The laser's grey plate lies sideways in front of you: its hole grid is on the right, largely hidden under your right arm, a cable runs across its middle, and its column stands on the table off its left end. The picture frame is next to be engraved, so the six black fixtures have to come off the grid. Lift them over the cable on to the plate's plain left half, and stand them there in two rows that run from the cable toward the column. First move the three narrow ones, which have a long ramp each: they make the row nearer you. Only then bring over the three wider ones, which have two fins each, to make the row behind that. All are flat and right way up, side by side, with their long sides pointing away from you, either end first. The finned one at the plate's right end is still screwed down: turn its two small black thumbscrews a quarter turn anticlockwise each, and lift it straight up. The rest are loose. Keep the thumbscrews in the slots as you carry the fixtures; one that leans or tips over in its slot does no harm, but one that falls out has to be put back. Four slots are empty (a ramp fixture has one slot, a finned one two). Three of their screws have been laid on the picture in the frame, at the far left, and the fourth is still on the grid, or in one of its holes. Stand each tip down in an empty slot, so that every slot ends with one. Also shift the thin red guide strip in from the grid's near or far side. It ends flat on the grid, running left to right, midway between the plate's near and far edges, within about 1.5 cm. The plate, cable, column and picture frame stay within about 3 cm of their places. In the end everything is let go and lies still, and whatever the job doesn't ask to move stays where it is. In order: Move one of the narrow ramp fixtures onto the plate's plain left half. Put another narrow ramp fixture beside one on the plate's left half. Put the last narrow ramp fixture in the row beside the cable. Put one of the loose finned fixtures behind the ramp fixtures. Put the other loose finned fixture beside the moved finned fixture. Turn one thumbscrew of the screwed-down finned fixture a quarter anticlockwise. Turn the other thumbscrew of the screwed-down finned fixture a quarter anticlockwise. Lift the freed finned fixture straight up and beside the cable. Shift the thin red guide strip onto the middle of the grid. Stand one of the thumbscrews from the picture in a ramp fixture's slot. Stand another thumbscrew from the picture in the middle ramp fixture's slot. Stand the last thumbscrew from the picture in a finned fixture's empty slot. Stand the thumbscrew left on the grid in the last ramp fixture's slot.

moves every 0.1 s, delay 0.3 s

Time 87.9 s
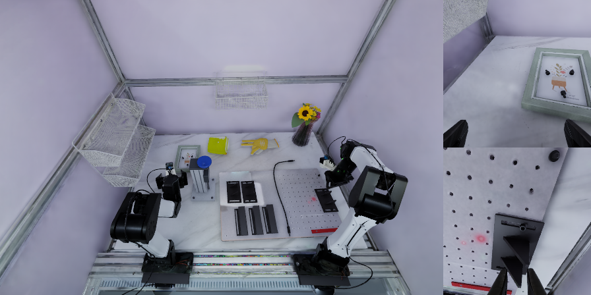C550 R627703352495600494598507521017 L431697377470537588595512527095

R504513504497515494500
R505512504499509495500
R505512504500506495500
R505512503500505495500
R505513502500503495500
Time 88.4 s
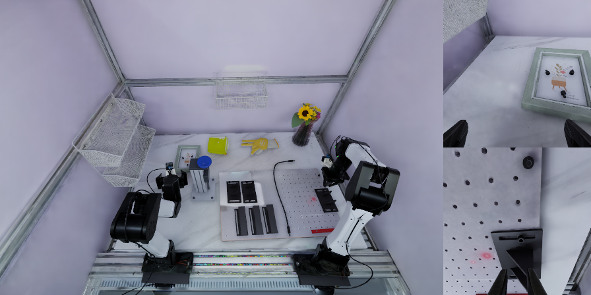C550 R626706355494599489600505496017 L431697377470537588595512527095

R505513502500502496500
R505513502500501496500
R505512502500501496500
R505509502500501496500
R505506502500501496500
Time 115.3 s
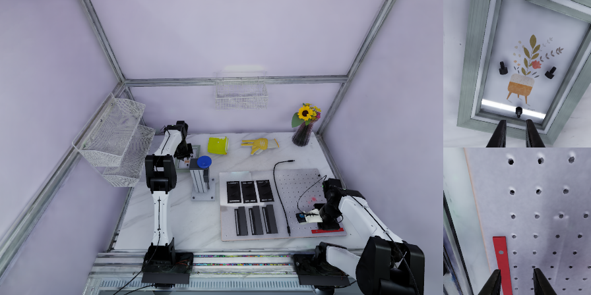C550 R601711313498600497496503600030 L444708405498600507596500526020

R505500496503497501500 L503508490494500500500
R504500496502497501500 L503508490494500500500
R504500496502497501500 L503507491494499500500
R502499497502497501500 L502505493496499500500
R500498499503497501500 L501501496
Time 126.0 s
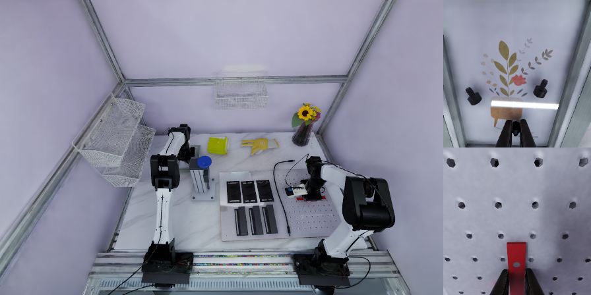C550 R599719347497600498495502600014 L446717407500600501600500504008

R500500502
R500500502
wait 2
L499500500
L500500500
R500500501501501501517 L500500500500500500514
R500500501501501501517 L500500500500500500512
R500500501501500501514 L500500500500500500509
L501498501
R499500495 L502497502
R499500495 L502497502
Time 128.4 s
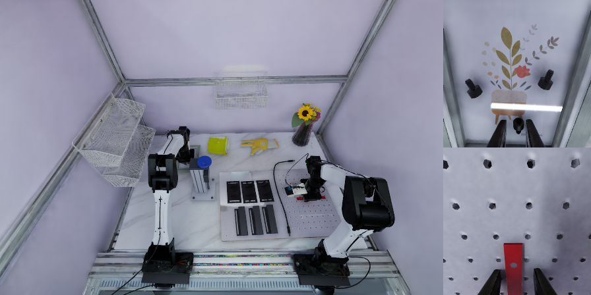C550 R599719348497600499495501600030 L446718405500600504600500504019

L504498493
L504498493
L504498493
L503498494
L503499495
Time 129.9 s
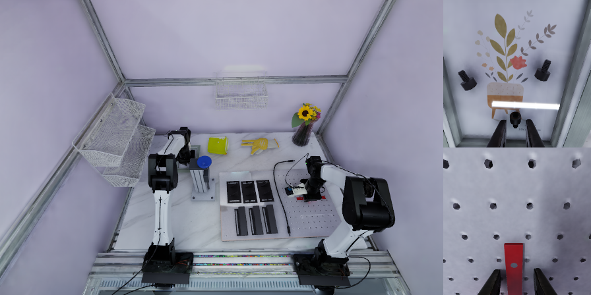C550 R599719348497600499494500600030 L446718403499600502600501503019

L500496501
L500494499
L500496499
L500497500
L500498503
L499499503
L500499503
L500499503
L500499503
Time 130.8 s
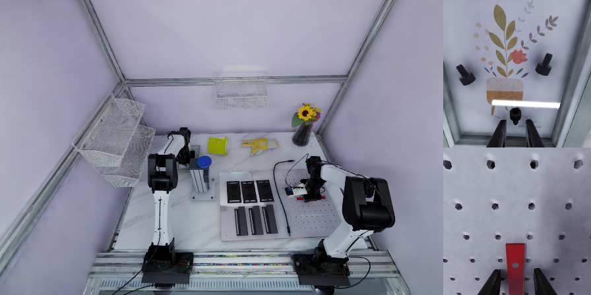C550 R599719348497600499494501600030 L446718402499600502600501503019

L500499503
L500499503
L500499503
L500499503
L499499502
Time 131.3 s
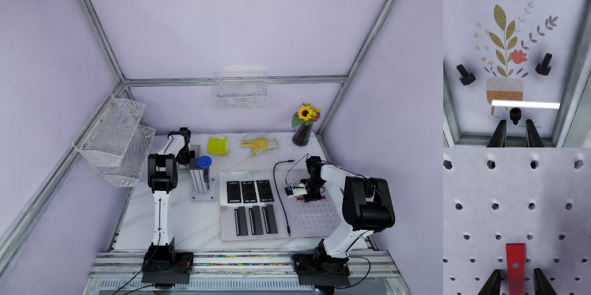C550 R599719348497600499494501600030 L447718402499600502600501503019

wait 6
L500499502
L500498504
L500498504
L500498504
L500499503
L500499503
L499500502
L499502501
L499505499
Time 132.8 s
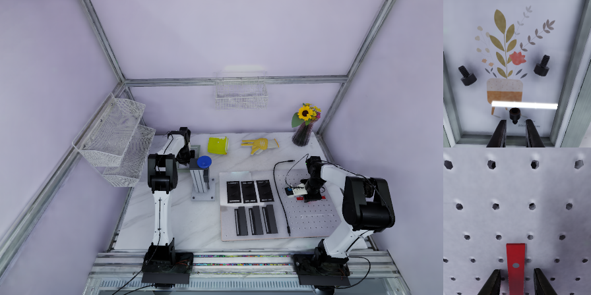C550 R599719348497600499494501600030 L447717403499600503600500503019

L500506498
L500506498
L500505499
L500505499
L500505499
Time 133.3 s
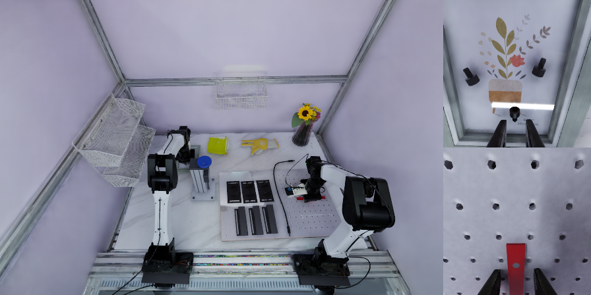C550 R599719348497600499494501600030 L447716404499600504600500503019

L500503499
hold
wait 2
L500500500500500500481
L500500500500500500481
L499499500500500500494
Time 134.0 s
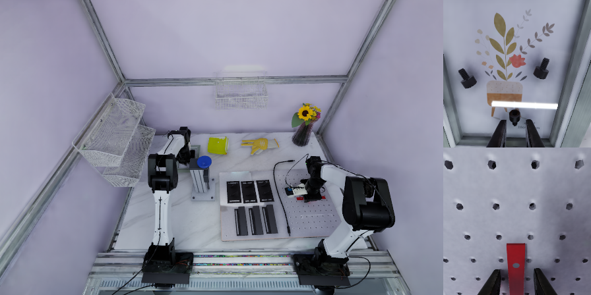C550 R599719348497600499494501600030 L447718403499600503600501503019

hold
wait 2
R499486501499502499500 L500485497
R497472501499503499500 L500470494501501500498
R492467501498508499500 L498463483503503499498
R488467503499513498500 L496456473506504498498
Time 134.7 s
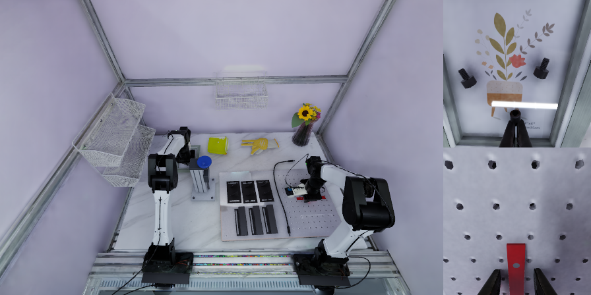C550 R599719347497600498495501600030 L447718403499600503600501503003

R487476501498512498500 L497457474507504498498
R486483498496515497500 L496461476510505497498
R486486498496517497500 L495470476511505496498
R485487500496518496500 L493477465510506496498
R490491502498514497500 L495479479509504497498
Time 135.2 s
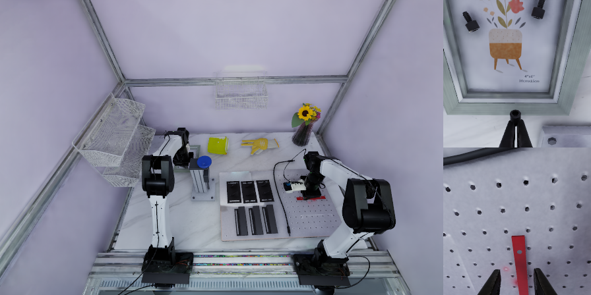C550 R595711347497600494504506600030 L446710393500600501600500499003

R490493502497515497500 L496476483512505497498
R488495501496516497500 L496476482512506496498
R484494502495518497500 L495478467511507496498
R488495503497514497500 L496479479509505497498
R487495502496515497500 L497478480511505496498
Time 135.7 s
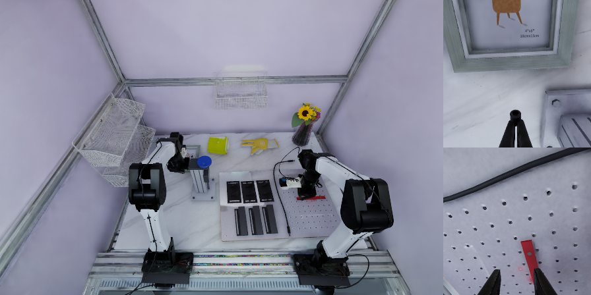C550 R590707345498599488523512596030 L444704378504600507600496493003

R486494501496516498500 L497480478511506496498
R482493501495517498500 L495482464509507496498
R486495502496514499500 L497481476508505497498
R485495501496514499500 L498480478509506497498
R483495500495516499500 L498483473509507496498
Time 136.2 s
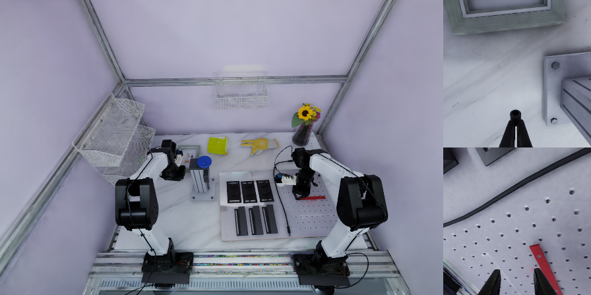C550 R585705344499599483540516590030 L442700364509599512599493487003

R479494500495517499500 L497484461508507495498
R483495501496514499500 L498485472507506496498
R483495501496515499500 L500484473507507496498
R483495501495516499500 L500487468506507496498
R479494501495517499500 L499486458506508496498
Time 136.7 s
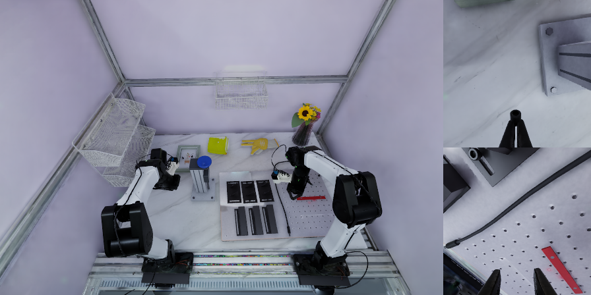C550 R580703343498598478554520582030 L440695354512597519598491481003

R483495501496513500500 L501487468506506496498
R483495500496514499500 L502487469506507496498
R482494500495516499500 L502490465505508495498
R479494500495518499500 L500488457505509495498
R483496501496514500500 L503489467505508496498
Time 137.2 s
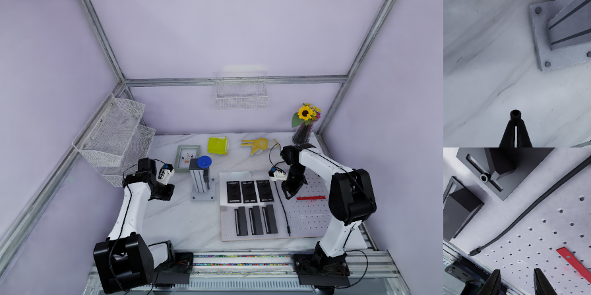C550 R575701341495596473568523570030 L438689342517595526596490474003

R482495500495515499500 L507490466505510495498
R480494500495516499500 L509491463505511494498
R477494501495517499500 L507490459506510494498
R474493499493521499500 L522490464509514493498
R471492498492524498500 L537494471511518492498
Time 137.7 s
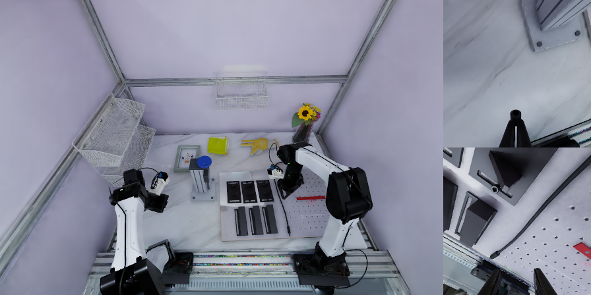C550 R570700340492595469579525556030 L436685330521593529594489469003

R471492498492524498500 L550499484512520491498
R473492498492523498500 L554500496512518490498
R475493498493522499500 L554501505512515490498
R476493499493521499500 L550500512512510490498
R476493499493520499500 L546500517512506489498
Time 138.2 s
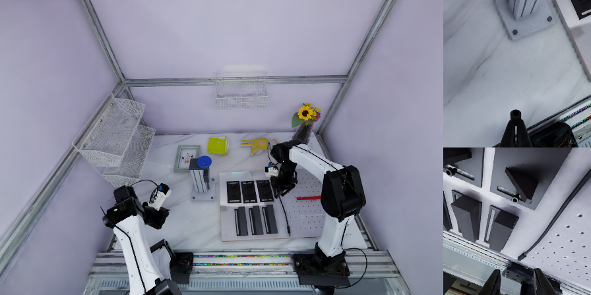C550 R561697338487592464590526534030 L443683318530589535588489454003

R475493500493520499500 L544498520513503489498
R481496501495515499500 L527496520511498492498
R481496501495515499500 L527495522511498492498
R480495501495515499500 L530494524512499492498
R477494501494517499500 L542497521514504491498
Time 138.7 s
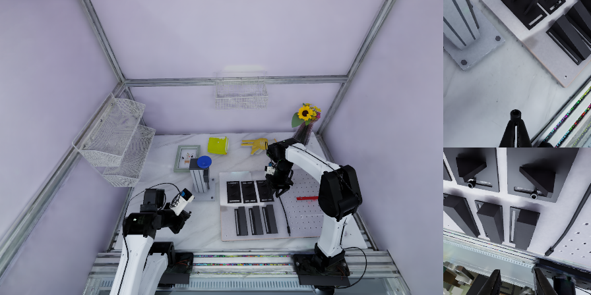C550 R554694337480590461596526510030 L464686317547582534572487432003

R481495502496513499500 L530494520512500492498
R481496502495514499500 L530491523513499491498
R480495502495515499500 L534490526514500491498
R477495501494517499500 L545493523515505490498
R481496502496513500500 L533492520513502491498
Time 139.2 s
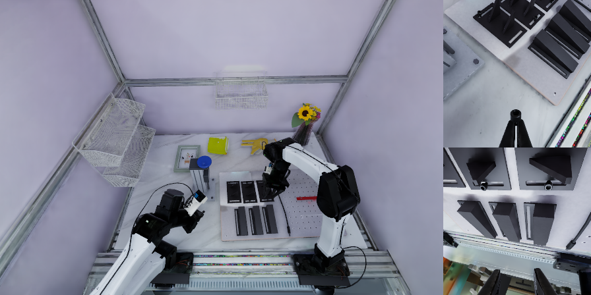C550 R548692335474588460597524490030 L477688321554575537566489426003

R480496503496514500500 L534488522514502489498
R479495504496515500500 L539485523516504488498
R476494504496517500500 L548487521517507488498
R479495505498513500500 L537486518514505489498
R476493506498516500500 L536486519514504488498
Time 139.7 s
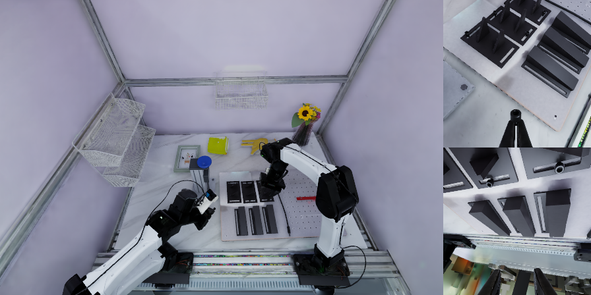C550 R543690333470586458594520474030 L488692324560571537559492419003

R473491506497519500500 L540486519515504486498
R475491506498517501500 L537487517514504487498
R472489505498519501500 L529488514512503488498
R469487505497522500500 L520485513511501489498
R465484504496526500500 L517480512511501489498
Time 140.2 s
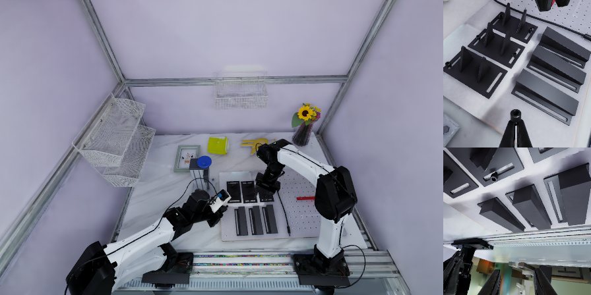C550 R536689332465583457587513453030 L503697327567565535548497413003

R463482503496528500500 L512483508508500491498
R464481503496529501500 L508485505506500493498
R467483503495527501500 L506485504506500494498
R473486504496522501500 L505487503505500495498
R477491504498517501500 L505487503505500495498
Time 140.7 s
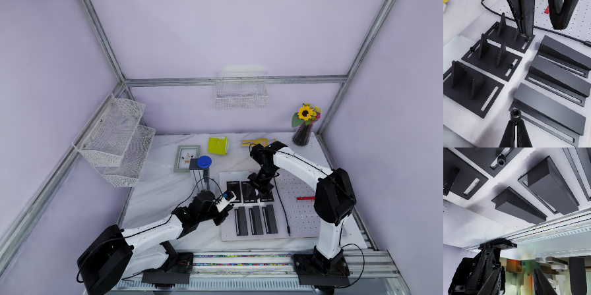C550 R526687331458582461574505432030 L507696330571560537548499412003

R479494503499514502500 L504489502504500495498
R481495502501511502500 L503491502503500496498
R482494503502509503500 L502493501502500497498
R485493505503507504500 L501495501
R487494504503505504500 L500498500
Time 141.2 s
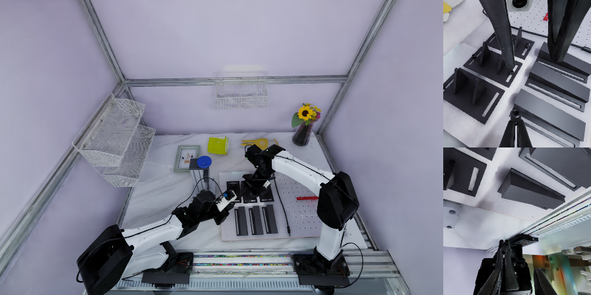C550 R518686330453581465556497417030 L508694330572557539547500412003

R487496503504503504500
R487497502504502504500
R488496502504501504500
R490493504504501504500
R491492505505501504500
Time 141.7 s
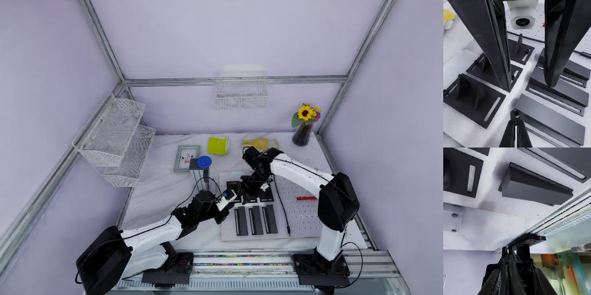C550 R515687329451581467550495414030 L509693331574554540547501412003

R492492504504500504500
R493492504504500504500
R493492503504500504500
R494492503504500504500
R495493502503500503500
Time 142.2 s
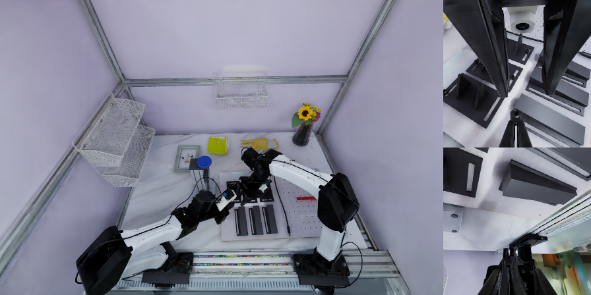C550 R514688329451581468549495413030 L509693331574554540547501412003

R498496501
hold
hold
hold
R500503501500500500492
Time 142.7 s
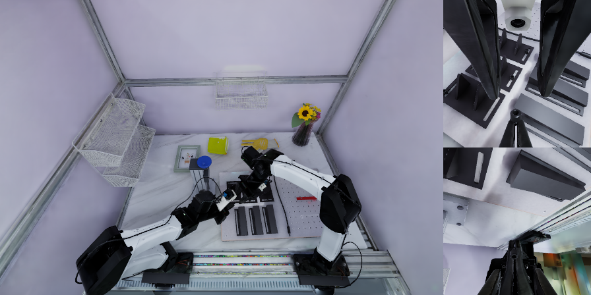C550 R513686330448580471549500413030 L509693330574554540547500412003

R500505501500500499492
R498508500500500499495
R497510499
R496512498
R496513499
R497511500
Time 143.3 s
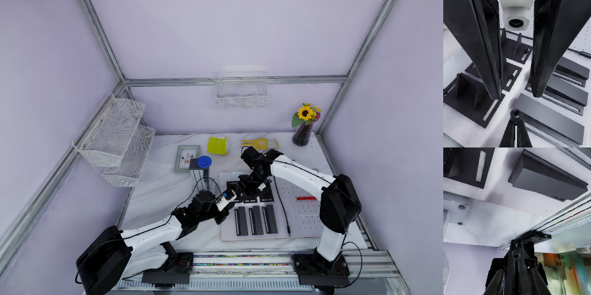C550 R512686330447580471549501413023 L509693330574555540547500412003

R497512500
R497513500
R498512500
R499511501
R500509501
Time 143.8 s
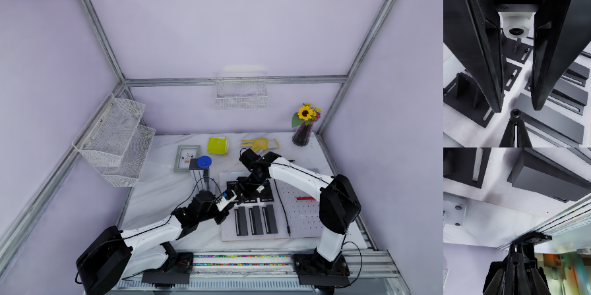C550 R511688329447580471549501413022 L509693330574555539547500412003

R500509501
R501509501
R501509501
R501509501
R501509501
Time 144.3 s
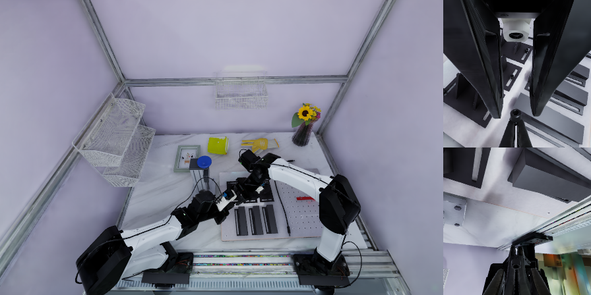C550 R510689329447580471549502413022 L509693330574555539547500412003

R501508501
R501505500
R501502500
hold
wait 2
R500499500500500501477
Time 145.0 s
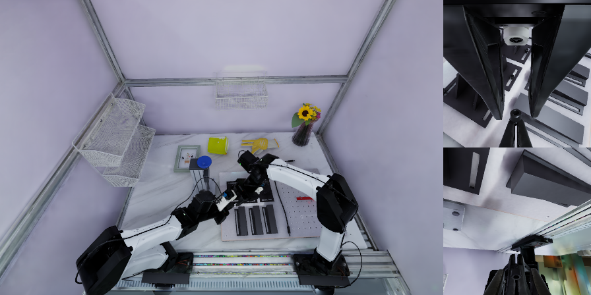C550 R510691329448580471549500413022 L509693330574555539547500412003

R500499500500500501477
R500499500500500501492
R500499500500500500492
R500499500500500500492
hold
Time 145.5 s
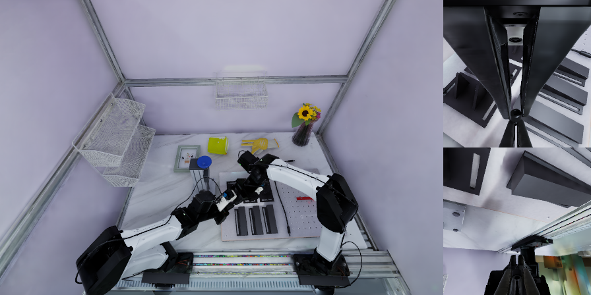C550 R510691329448580471549500413008 L509693330574555539547500412003

hold
hold
hold
L500499501500499500514
L500499501500499500513
L500499501500499500510
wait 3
R503495501 L499502499
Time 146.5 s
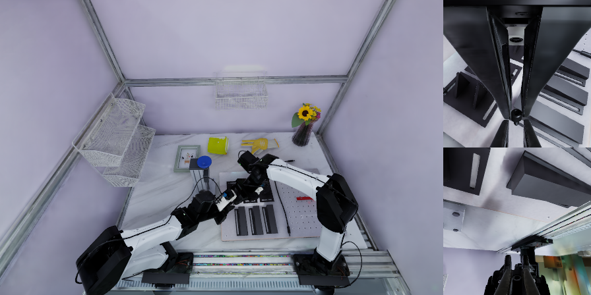C550 R510691329448580471549500413008 L508693330574555539547500412015

R505491503 L497505498
R506489502501495501492 L483506493498497501500
R505488502503491502492 L470505489496494501500
R505490501504489503492 L465503487495493501500
R504497498504486502492 L460505487493491503500
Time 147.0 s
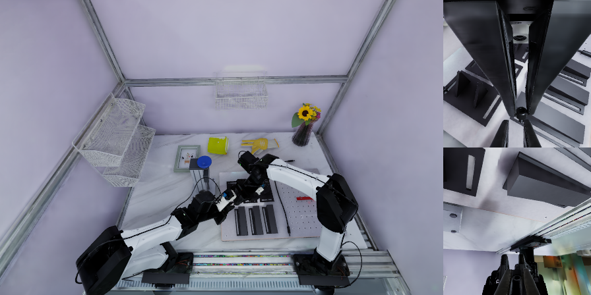C550 R511691328449581470549498413008 L508694330573555540548500412015

R503502496504483502492 L457511484489490505500
R501504496504482502492 L453514481487490506500
R501503497504486502492 L465517484487493506500
R501503497504486502492 L465519481486494507500
R501503496505484502492 L464518478484494506500
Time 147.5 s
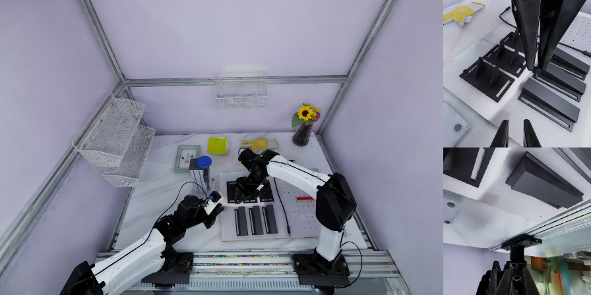C550 R512688328452581467561503421008 L495689327570553548557498418015

R500504496505482502492 L457511477485492505500
R500504496504485502492 L471503481490496503500
R500504495504485502492 L473501479490498503500
R501504495505484502492 L471504476488498504500
R500505495506482502492 L462500475489495503500
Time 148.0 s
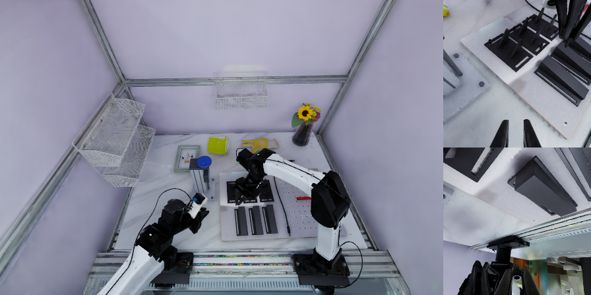C550 R513690327456581462574509434008 L477690324559560554572491431015

R500504496504485501492 L477498477492500501500
R500505496504485501492 L481500473492503500500
R501505496505484501492 L482499470491506499500
R501505495505482501492 L473495472491501499500
R501504496504485501492 L491493475495508497500
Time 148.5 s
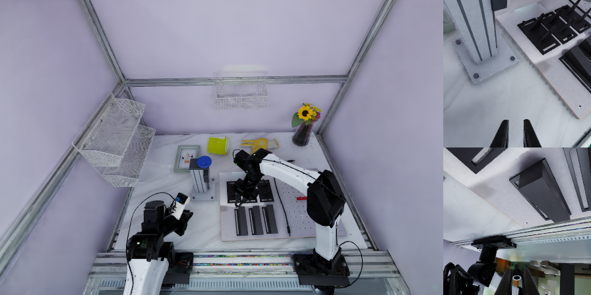C550 R513691326460582459583513446008 L463690321548568556582488444015

R501505495505482501492 L498492482497511496500
R502507494506478502492 L492490491497506497500
R501507493507476502492 L490491512496499498500
R502508493506476502492 L493495527495495499500
R502507494505479501492 L497499533495494500500
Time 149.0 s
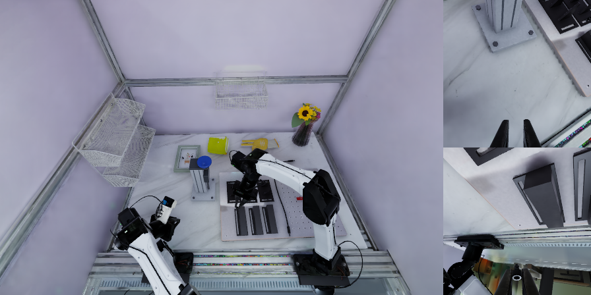C550 R513692324467584457592518465008 L448691315541576550587482455015

R503506495505480501492 L491500541493485500500
R503505495505480501492 L487501548492480499500
R503505495505480501492 L488501552492481500500
R502505497504484501492 L488498541496483500500
R502505497504484501492 L487498542497483501500
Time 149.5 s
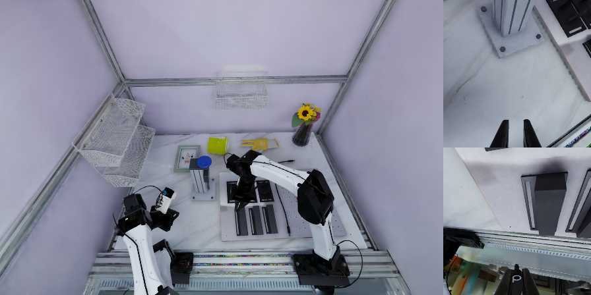C550 R514694322476587456597522490008 L448692325539581544588480458015

R502506496504484501492 L489499543497485502500
R501506496505482501492 L492498549496486502500
R501505496503485501492 L493498538497489501500
R501505497504485501492 L492499538497488502500
R502505497504484501492 L493498540497488502500
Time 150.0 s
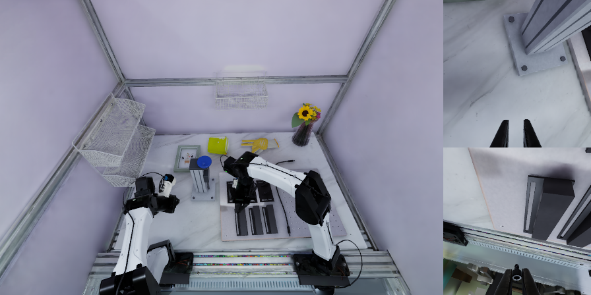C550 R514695321482588457597524508008 L445694339532585542594478473015

R502506496505482501492 L494499548495487502500
R501505497503485500492 L494501536497490501500
R501505497503485500492 L494501535496489502500
R501506497504484500492 L495502536495489502500
R502506496504482501492 L495503545493488502500
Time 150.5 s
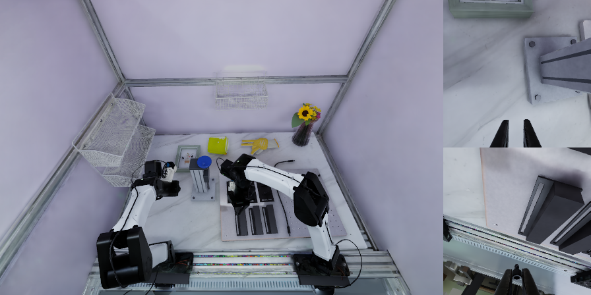C550 R514697320487590459593525526008 L443695354524589538597479488015

R502505497503485500492 L496504533495491501500
R502505497503485500492 L495505531495490501500
R502506497504484500492 L496505532493490501500
R502506496504482501492 L496506541492489502500
R501505497503485501492 L497507528493491501500
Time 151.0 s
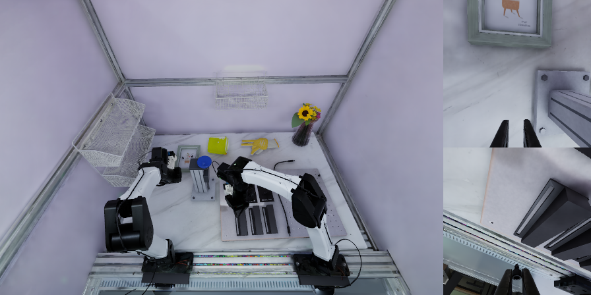C550 R514698319493592462587524544008 L441696369517592536598481502015

R502506498503485501492 L497509524491490501500
R502507498504484501492 L497510525489490501500
R502508496505482501492 L497511537489489502500
R501507496504485500492 L498512523490491501500
R502506497504485500492 L497513519489491501500
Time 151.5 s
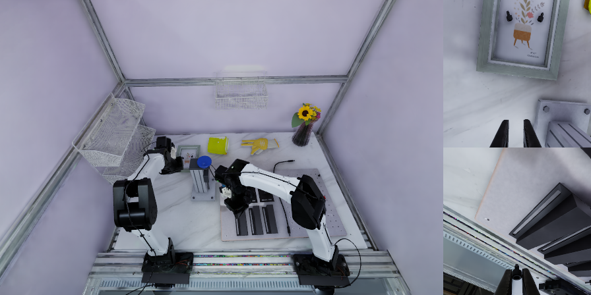C550 R514699318498594466577523559008 L440697385512594533597483514015

R502505498504484501492 L497513520487490501500
R502506498505482502492 L496513533487489502500
R501506498504486502492 L498515520489491501500
R501505497504484502492 L498519514487491501500
R500503498506482503492 L497521513485490502500
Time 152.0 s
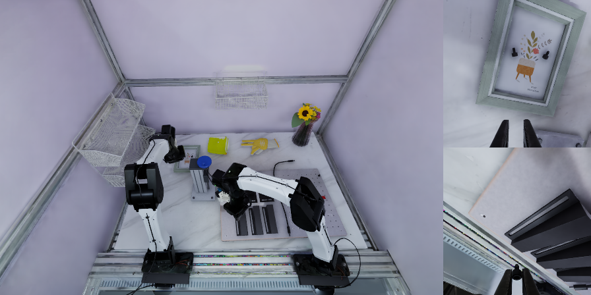C550 R514701317503595470565521573008 L439697402507595529595485527015

R500502497506482503492 L497520522487490502500
R500502496507478503492 L498531514487492502500
R500500497508476504492 L499539501485493501500
R500497499507481505492 L499534493486495501500
R499496499507479505492 L500530490489497501500
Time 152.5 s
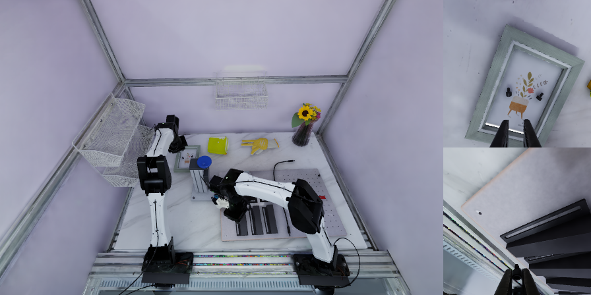C550 R515704315509596475550518585008 L438700416503597525592488538015

R498496499508477506492 L501527487491499501500
R498498497509473506492 L501521489493500501500
R499499495509471506492 L501518491494500501500
R498499497509471506492 L501512494496500501500
R497499499510471506492 L501512494496500501500
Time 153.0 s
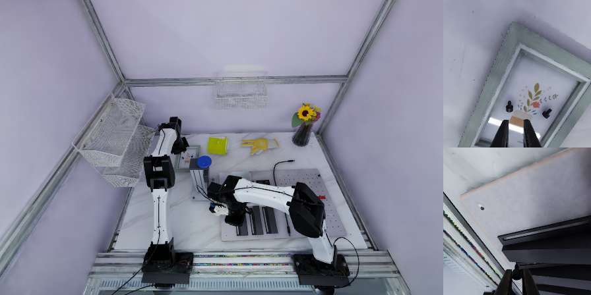C550 R515706313511598483529513595008 L437708416502598517590491542015

R496501501509476506492 L501512493496500501500
R496502502507481506492 L501511492496500501500
R495503503506485505492 L501509493496500501500
R495501504505489505492 L500505496
R495501502504491504492 L500502498
